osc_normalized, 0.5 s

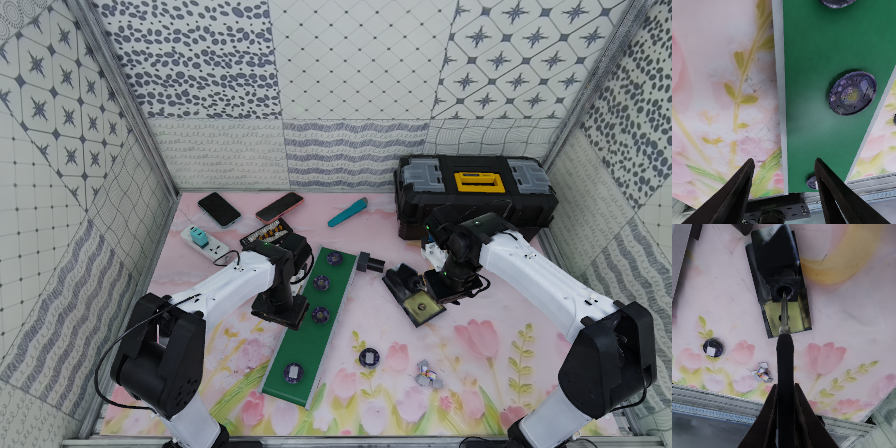R 287 -177 150, 6 2 -100, 30 -95 0, 14. L 263 175 85, -1 1 -100, -35 -94 0, 60. Camera -111 59 887, 64 0 -77, 0 -100 0

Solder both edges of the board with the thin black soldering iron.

[0.025, 0.009, -0.028, 0.000, 0.000, 0.000, 1.00, 0.000, 0.000, 0.000, 0.000, 0.000, 0.000, -0.34]
